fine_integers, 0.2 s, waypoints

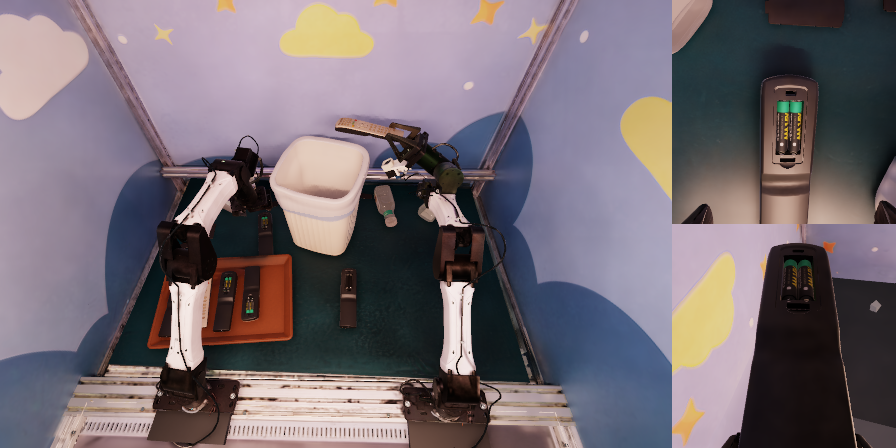R 575 -174 390, 27 83 49, -96 25 10, 48. L 524 238 119, 28 -2 -96, 23 -97 9, 75. Camera -123 -55 895, 61 3 -79, 4 -100 -1
57503,-17377,38966,-6149,9581,12404,4813,52413,23792,11912,30296,3738,4357,7531

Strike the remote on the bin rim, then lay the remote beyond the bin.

57300,-17306,38985,-6291,9535,12383,372,52274,23707,9333,31128,3158,3563,7568
